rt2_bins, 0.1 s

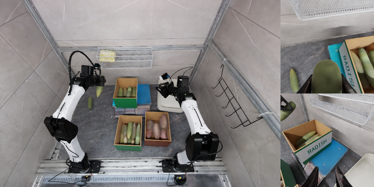R 425 -193 323, 64 67 -37, 72 -69 0, 30. L 512 217 309, 73 -16 -67, -19 -98 3, 43. Camera -109 -72 913, 63 1 -78, -1 -100 -2

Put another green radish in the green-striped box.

0 128 128 128 128 128 128 173 130 109 132 125 122 130 254
